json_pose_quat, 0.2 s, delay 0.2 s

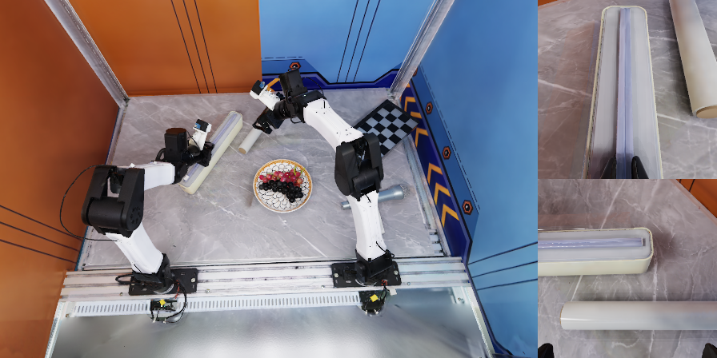R 514 -10 148, 37 63 -68, 85 -52 -1, 94. L 451 182 71, 71 -41 -57, -50 -86 0, 11. Camera -130 -19 900, 47 0 -88, -3 -100 -1
{"right": {"position": [0.514, -0.010, 0.148], "rotation": [0.201, -0.801, -0.447, -0.344], "gripper": 0.094}, "left": {"position": [0.451, 0.182, 0.071], "rotation": [0.119, 0.854, -0.232, 0.450], "gripper": 0.011}}

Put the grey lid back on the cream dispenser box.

{"right": {"rotation": [0.200, -0.801, -0.447, -0.345], "gripper": 0.095}, "left": {"position": [0.448, 0.185, 0.074], "rotation": [0.123, 0.858, -0.233, 0.440], "gripper": 0.042}}
